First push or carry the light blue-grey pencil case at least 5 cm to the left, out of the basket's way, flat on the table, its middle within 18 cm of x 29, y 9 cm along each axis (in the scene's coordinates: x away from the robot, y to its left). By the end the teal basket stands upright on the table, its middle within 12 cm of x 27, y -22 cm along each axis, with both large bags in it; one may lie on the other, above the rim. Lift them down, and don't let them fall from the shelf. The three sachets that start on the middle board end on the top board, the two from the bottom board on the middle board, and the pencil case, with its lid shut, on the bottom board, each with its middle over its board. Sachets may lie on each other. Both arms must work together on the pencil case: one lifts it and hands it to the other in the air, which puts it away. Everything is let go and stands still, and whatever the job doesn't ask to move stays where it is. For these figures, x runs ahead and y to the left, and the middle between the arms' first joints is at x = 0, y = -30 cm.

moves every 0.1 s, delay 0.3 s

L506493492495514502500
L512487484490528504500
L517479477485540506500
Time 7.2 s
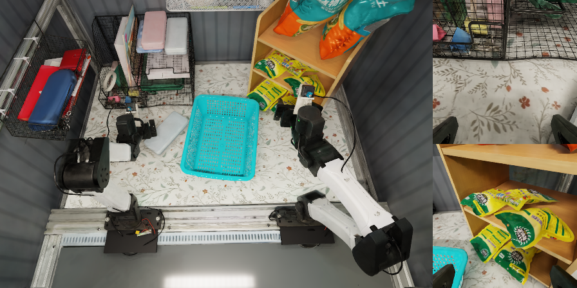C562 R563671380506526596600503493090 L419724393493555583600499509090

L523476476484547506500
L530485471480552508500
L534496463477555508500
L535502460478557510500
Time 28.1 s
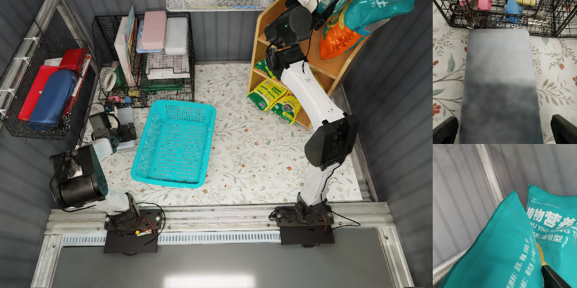C562 R573600416575477562566535434068 L400724384489572568599500516089

R500500499498501498487
R500500499498501498487
hold
hold
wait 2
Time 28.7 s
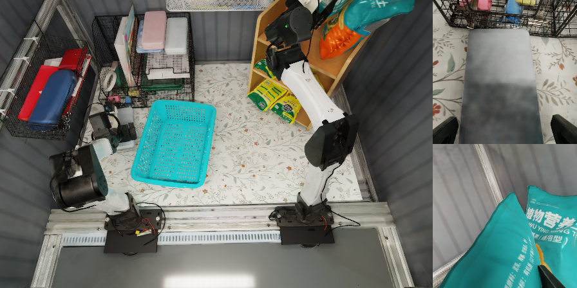C562 R573600416575476562566535434063 L400724384489572568599500516089

hold
hold
hold
hold
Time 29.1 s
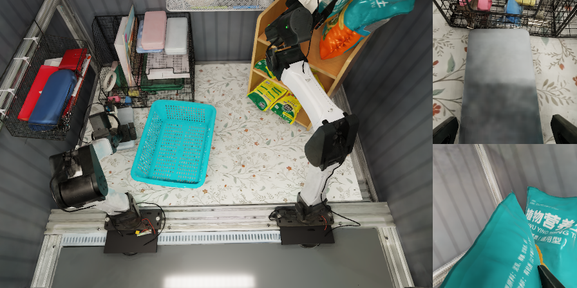C562 R573600416575476562566534433063 L400724384489572568599500516089

hold
R498489498501497501490
R497478496503494501490
R496466493505492502490
R495457489508489502490
R491453481512485504490
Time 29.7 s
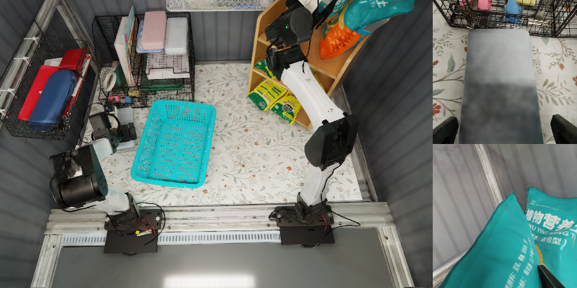C562 R573599416575476562567533433063 L400724384489572568599500516089

R487449472516482506490
R479450452517475509490
R469449434518468511490
R463452425519462514490
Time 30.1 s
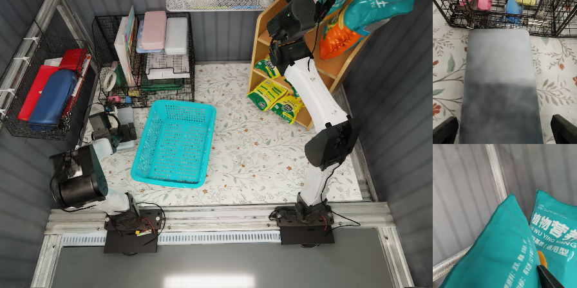C562 R571595417570479568571526434062 L400724384489572568599500516089

R463454425520459517490
R466459436520459519490
R467465445519459522490
R467469455518459523490
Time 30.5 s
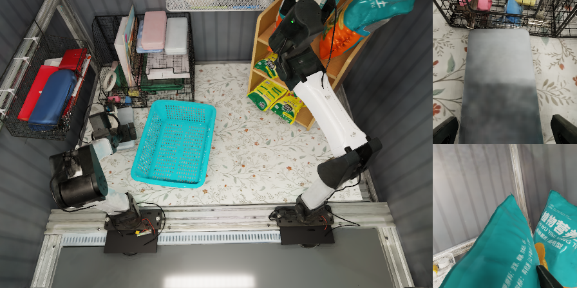C562 R562592403553482583585521451061 L400724384489572568599500516089

R467471461516458525490
R466473467514457525490
R463475471512457526490
R462478476511456526490
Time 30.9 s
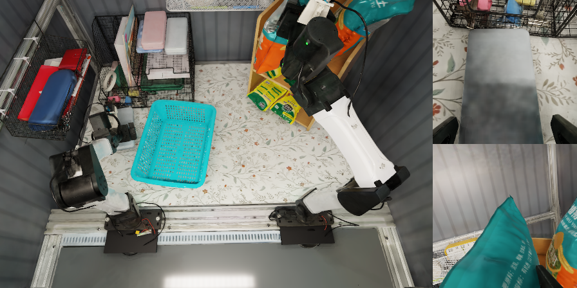C562 R551592389519484597596522485060 L400724384489572568599500516089

R464471477512457528490
R471455475515459532490
R474437470519461535490
R468428471522461537490
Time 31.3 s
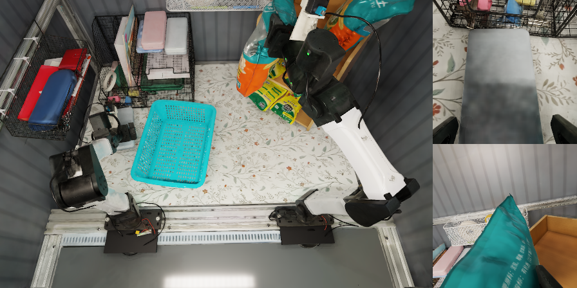C562 R536607389481501598596523519060 L400724384489572568599500516089

R460425475523461538490
R451428483523462537490
R445432493523464536490
R443437501522466535490
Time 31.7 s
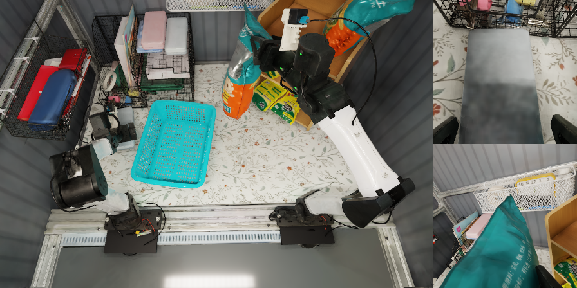C562 R525619390450510586583535544060 L400724384489572568599500516089

R445441503521467534490
R447441501520468533490
R448438497520469533490
R452435490520471532490
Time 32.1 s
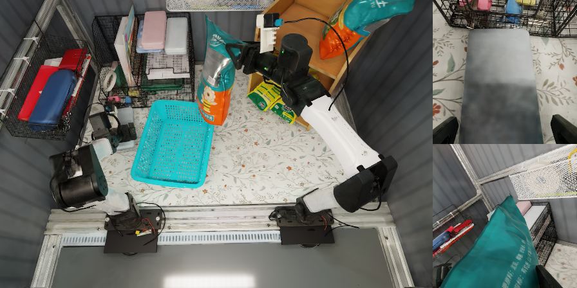C562 R506630397425506566561545565060 L400724384489572568599500516089

R454430485520473531490
R458424481520475531490
R461421480520477531490
R478414478519483529490
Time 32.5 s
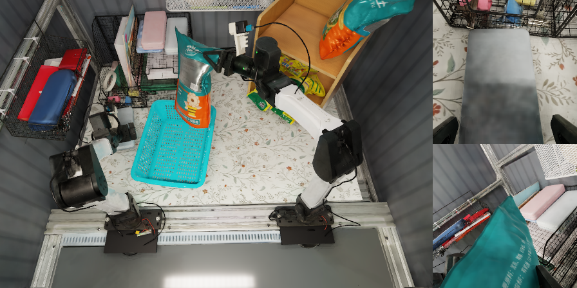C562 R488645405411503545539552576060 L400724384489572568599500516089

R493410477517490527490
R505408477515494525490
R508407480514497524490
R509410482513498523490
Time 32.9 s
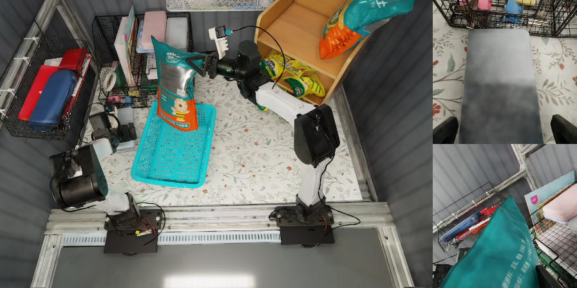C562 R476649405404495528522551583060 L400724384489572568599500516089

R509413484511499523490
R509419484511499522490
R509431485509499519490
R509445487507500516490
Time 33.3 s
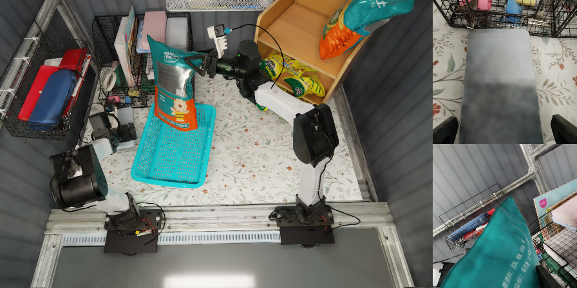C562 R475645404404491526518549585060 L400724384489572568599500516089

R509458490504500513490
R509467492504501510490
R508474495504501508490
R507481497504502506490
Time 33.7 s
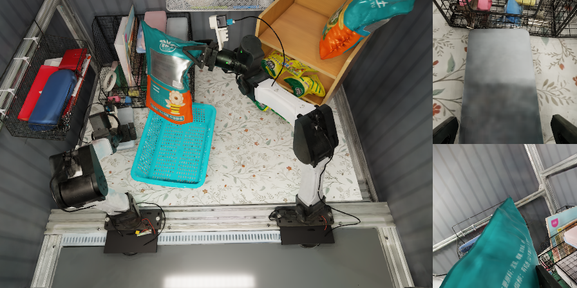C562 R475633402405480523512546588060 L400724384489572568599500516089

R505488499503502504490
R503495502501502502490
R501501503
R500505504
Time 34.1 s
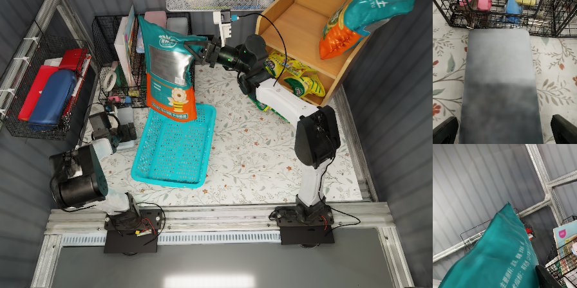C562 R477626400406473522508545589060 L400724384489572568599500516089

R499505504
R499506503
R499506503
R499505502
